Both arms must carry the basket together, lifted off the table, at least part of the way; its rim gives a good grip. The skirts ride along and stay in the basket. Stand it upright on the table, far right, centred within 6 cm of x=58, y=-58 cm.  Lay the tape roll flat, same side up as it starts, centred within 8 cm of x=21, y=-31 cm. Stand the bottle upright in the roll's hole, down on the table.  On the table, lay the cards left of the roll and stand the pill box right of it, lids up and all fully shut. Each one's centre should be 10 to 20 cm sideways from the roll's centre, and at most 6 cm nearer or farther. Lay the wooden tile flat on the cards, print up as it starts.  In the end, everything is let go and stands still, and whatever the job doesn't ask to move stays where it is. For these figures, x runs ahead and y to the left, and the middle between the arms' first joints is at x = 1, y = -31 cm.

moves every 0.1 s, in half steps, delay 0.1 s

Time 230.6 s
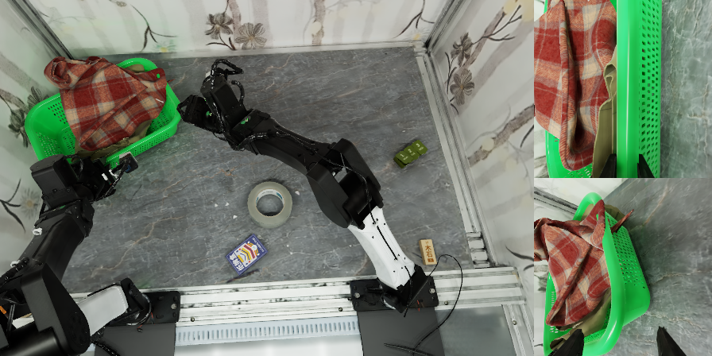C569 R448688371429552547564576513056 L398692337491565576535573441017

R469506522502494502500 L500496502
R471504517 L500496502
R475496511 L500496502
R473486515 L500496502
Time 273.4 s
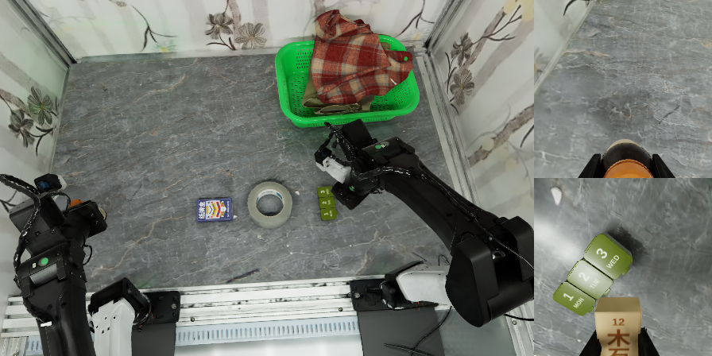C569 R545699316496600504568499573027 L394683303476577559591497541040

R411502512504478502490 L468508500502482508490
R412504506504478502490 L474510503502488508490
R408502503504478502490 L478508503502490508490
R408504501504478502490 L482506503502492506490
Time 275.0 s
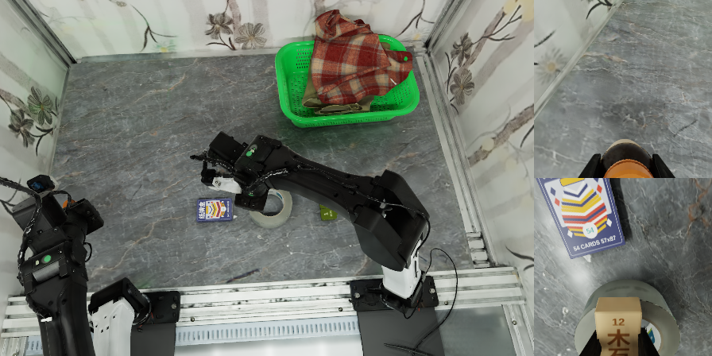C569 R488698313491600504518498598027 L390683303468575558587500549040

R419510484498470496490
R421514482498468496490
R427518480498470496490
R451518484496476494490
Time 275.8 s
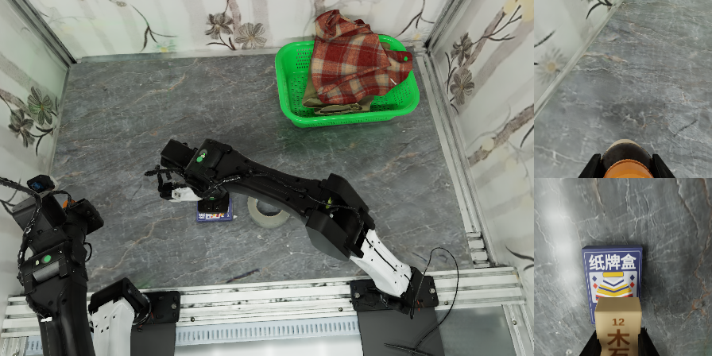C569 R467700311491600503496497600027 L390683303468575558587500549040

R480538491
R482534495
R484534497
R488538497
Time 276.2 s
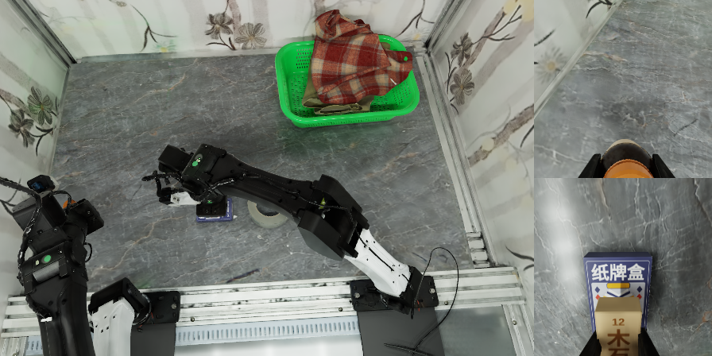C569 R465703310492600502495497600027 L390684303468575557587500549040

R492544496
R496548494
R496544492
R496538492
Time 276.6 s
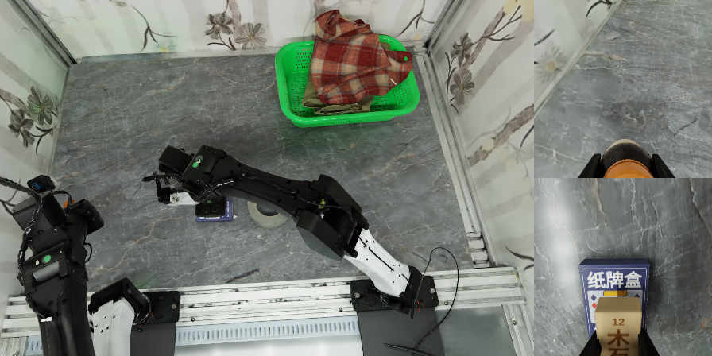C569 R464705311491600503495497600027 L390684303468576557587500549040

R496532492
R498532492
R498532492
R500528492
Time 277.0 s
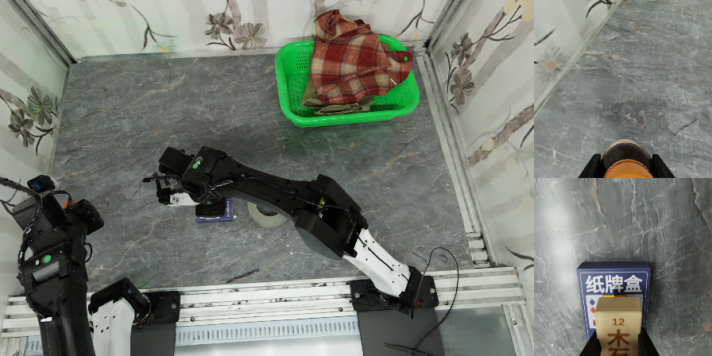C569 R464707311491600503494497600027 L390684303468576557587500549040

R498518494
R498504498
hold
hold
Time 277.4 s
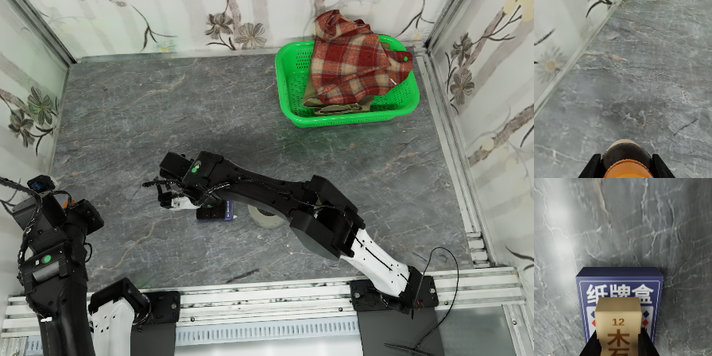C569 R464710310492600502494498600027 L390684303468576557587500549040

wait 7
R500498500498500500523
R500498500498500500523
R500498500498500500521
hold
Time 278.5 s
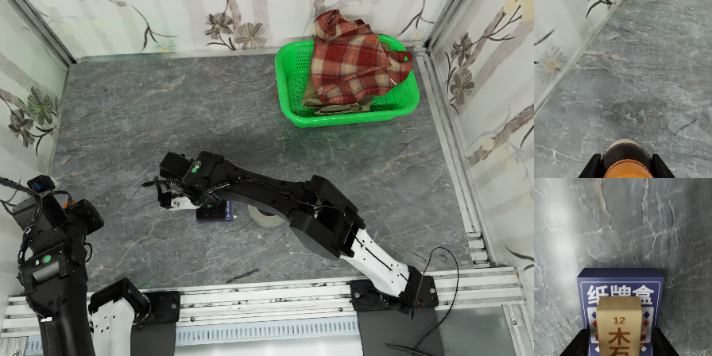C569 R464710310492600502494498600049 L390684303468576557587500549040

hold
hold
hold
hold
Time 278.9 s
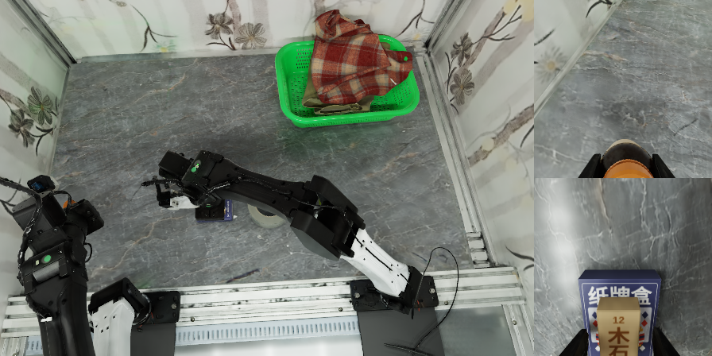C569 R463709310491600502494498600049 L390684303468576557587500549040

R502476500 L526500509500502500490
R502448498502500500500 L553502521500506500490
R520432501502504500500 L575502526500506498490
R540430500502506500500 L571504520500500498490
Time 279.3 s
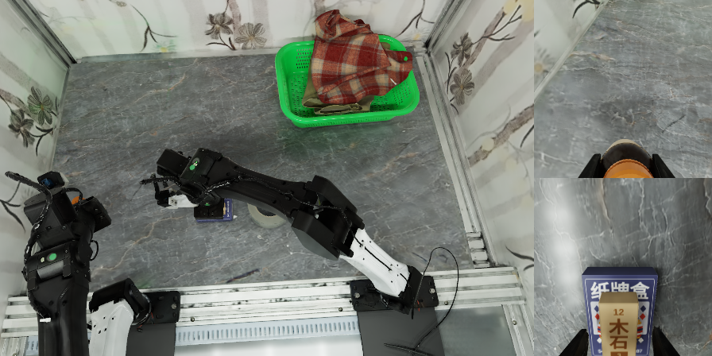C569 R463706310491600502494498600049 L396684306472576559590499543040

R570440502502518500540 L561502513500492500490
R586440504504528502540 L558500511500488502490
R591448513506536506526 L558494511502488502490
R583460518508540508507 L555488513504486502490
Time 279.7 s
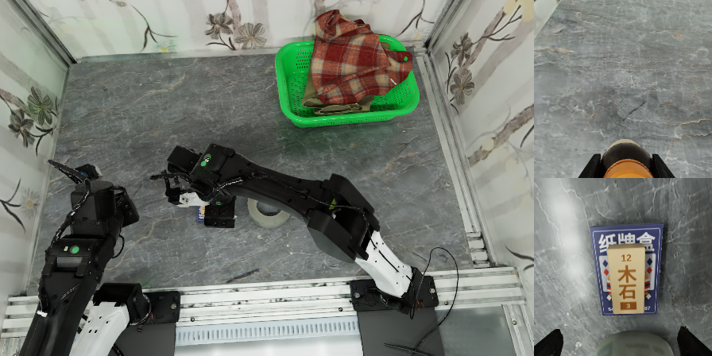C569 R474701308495600500501500600090 L412687309479578559594499535040

R579472520509542510500 L555478515508486502490
R579476520510542508500 L557470519510486502490
R579476520512542509500 L559468519512488503490
R577474520511542511500 L557468519512488503490
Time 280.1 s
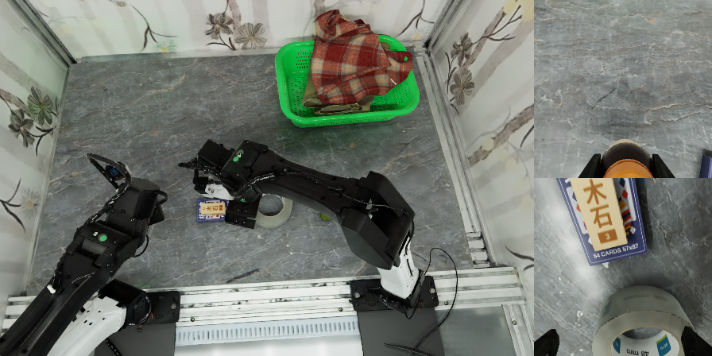C569 R488699309495600500521501598094 L425689310481579558595500532040

R579474520514542509500 L557472515510488504490
R581476520512542509500 L559474515510488504490
R581480520512540507500 L561474513510490504490
R585482518512540507500 L561474513510492504490
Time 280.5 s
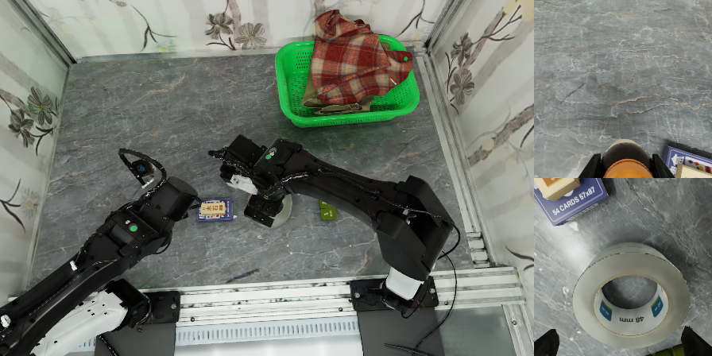C569 R501697311494600503541500591094 L439688312482579559595499530040

R585484516512540507500 L562474511510492504490
R585484516512540507500 L562476511510494504490
R585484516512540505500 L562476509508494506490
R585486516512540505500 L562478509508496506490
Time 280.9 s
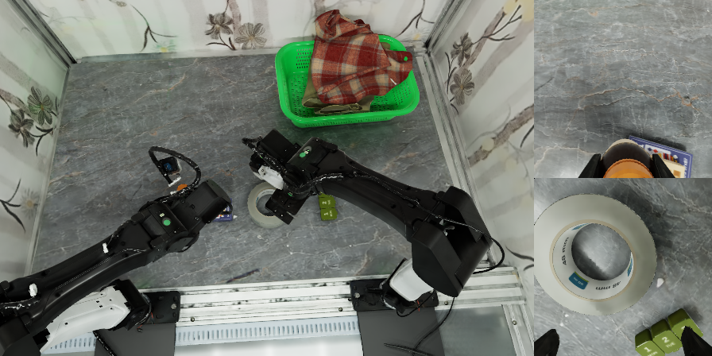C569 R515695312493600505558500581094 L452688313485579560596498528040

R587488514510540502500 L564478509508496506490
R589490513510540502500 L562478507508498508490
R591490513510540502500 L562478507508498508490
R592492509508540502500 L562478507508500508490
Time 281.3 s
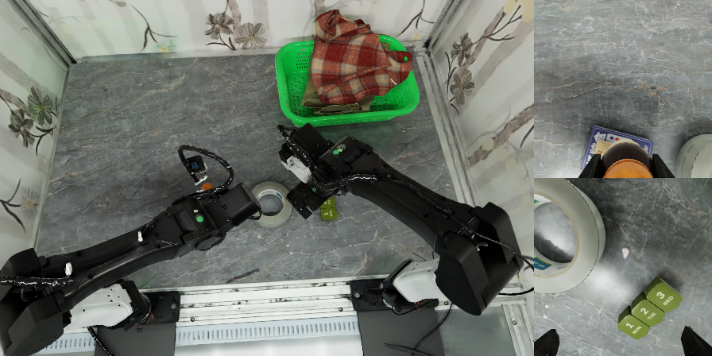C569 R529694314493599508574499567094 L466688314487579560597497525040

R592492509508538500500 L562480507510500508490
R592494505508538500500 L564482507507500510490
R592496501506536498500 L564482507507500510490
R592496499504536498500 L562480507507500510490
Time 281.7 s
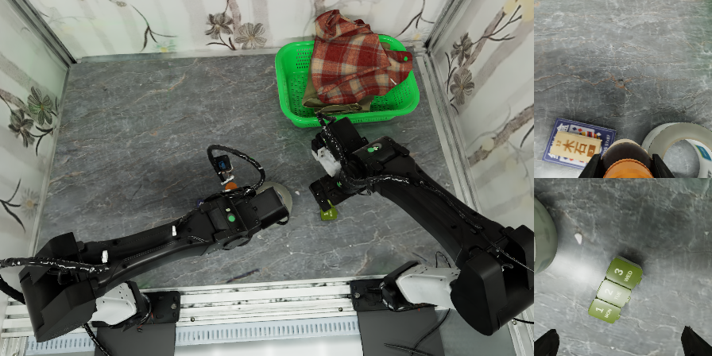C569 R542692317494599512587500550094 L480687314490579561598495522040

R564498497504524498500 L534480506507500512490
R556500495504522498500 L526482505507500512490
R550502493504520498500 L522482505507500514490
R552500493502520498500 L526482507509500514490
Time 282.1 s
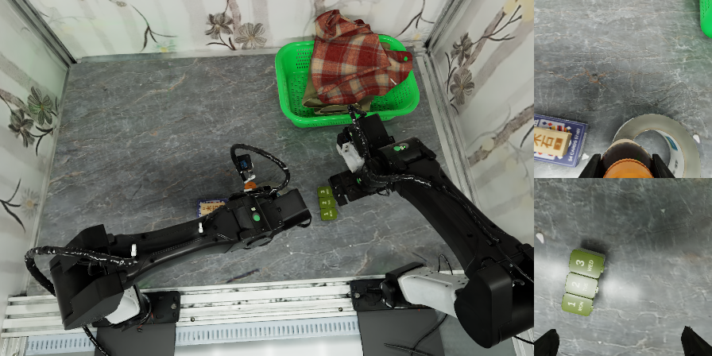C569 R553691318495599514593499536094 L490687314492579561598495519040

R542500494502516498500 L518484505509500512490
R524502493502510498500 L510484504507498512490
R512502491 L504484506507498512490
R508502490 L508482508507498512490
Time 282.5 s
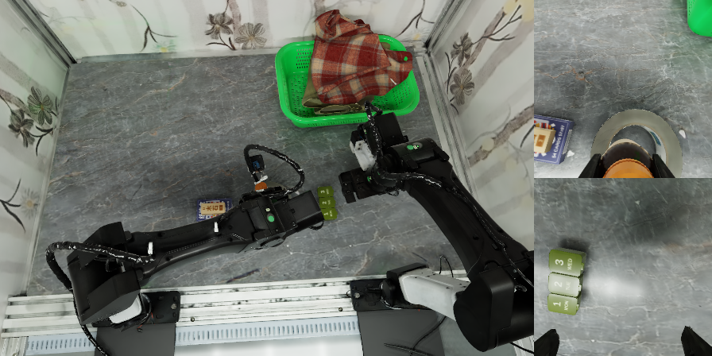C569 R558691318497599514596499529094 L497687314493578562598495518040

R508502490 L506484506507500512490
R508502490 L504484506507500512490
R508504490 L502484506507500512490
R508502494 L502484506507500514490
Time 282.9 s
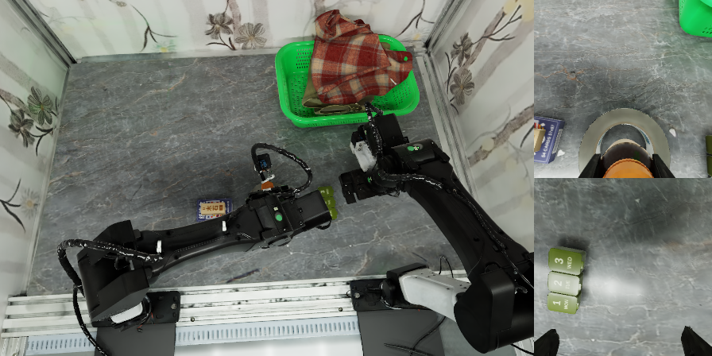C569 R558691317497599514596499529094 L499687315494578562598494517040

R506502500 L500486504507498514490
R504502504 L494486504507498514490
L488486505507498512490
L482484505507498512490
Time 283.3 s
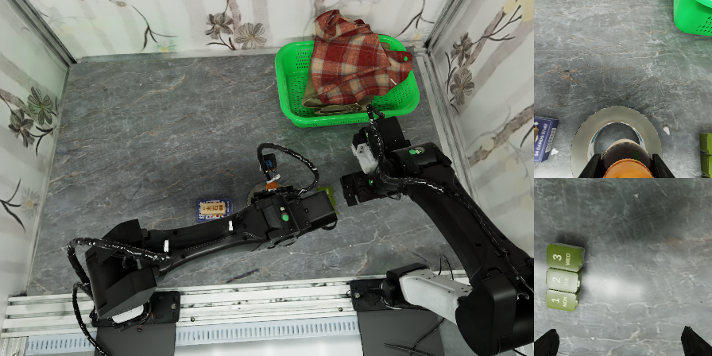C569 R559691316497599514596499528094 L502687314494579562598495517040

R500500504 L484484507509498512490
L484484507509498512490
L486486505507498510490
L490490503506498508490
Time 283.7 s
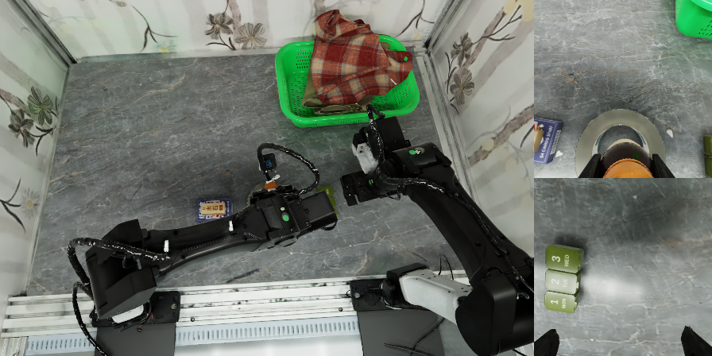C569 R559691317497599515596499528094 L501686315491577563599497517040

L494496502
hold
hold
hold
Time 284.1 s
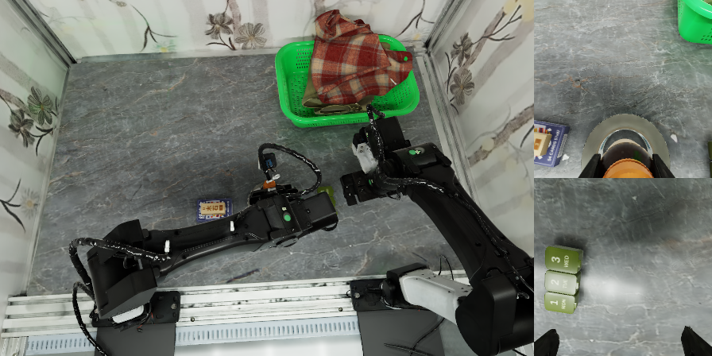C569 R559691317497599515596499528094 L500685315489575565598500517040

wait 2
L504524496
L506546494
L504570494
L498586494
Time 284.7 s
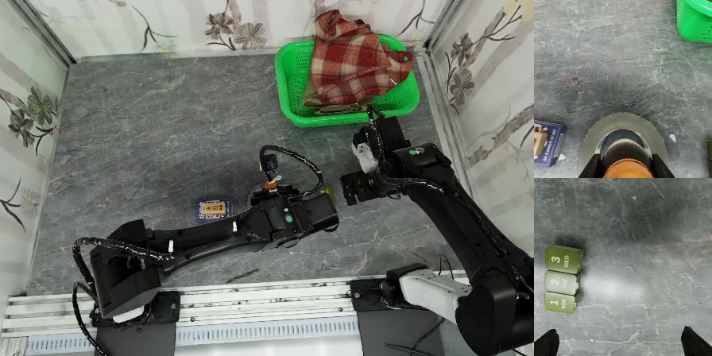C569 R559691317497599515596499528094 L501687315489575565598499517040

L496580498
L498564500
L500538500
L498522500
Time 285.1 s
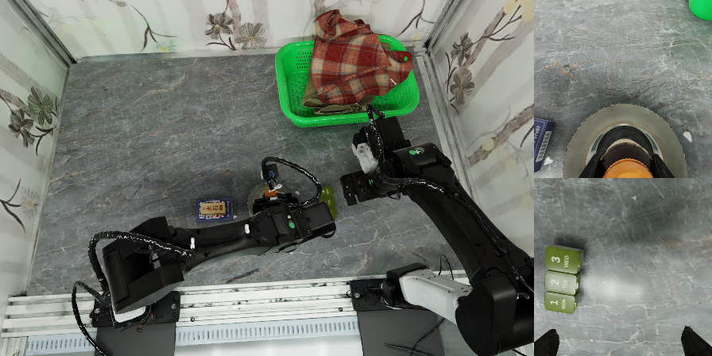C569 R559691317497599515596499528094 L501697315488576564598501517040

L496516500
L492514498
L490516498
L488516497
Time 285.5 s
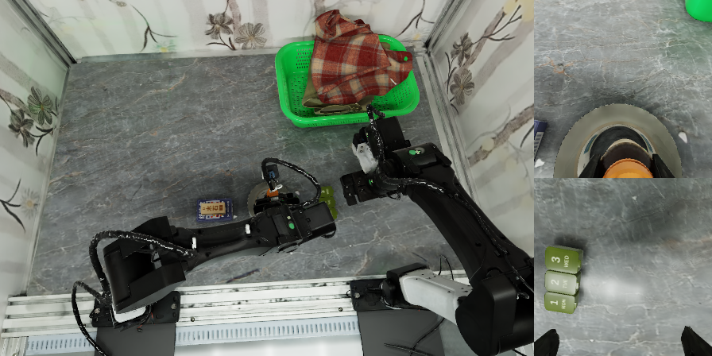C569 R559691317497599515596499528094 L502698315490575565598498517040

L490512498500500502540
L494506498500500502540
L498502500500500500535
hold
